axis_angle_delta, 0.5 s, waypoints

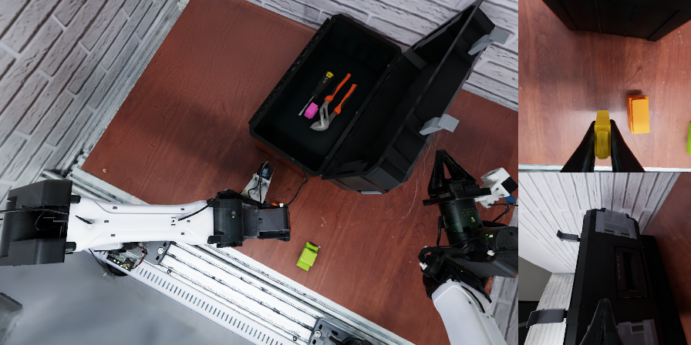R 434 -245 228, 83 56 -2, -2 0 -100, 0. L 204 58 62, 36 3 -93, -1 -100 -3, 15. Camera 143 3 754, 20 10 -97, 44 -90 -1

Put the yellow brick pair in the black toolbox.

right position: 0.0 0.0 0.0
left position: 0.0 -0.3 1.1; rotation: -1.00 -0.03 0.00 1.6; gripper: 0.0
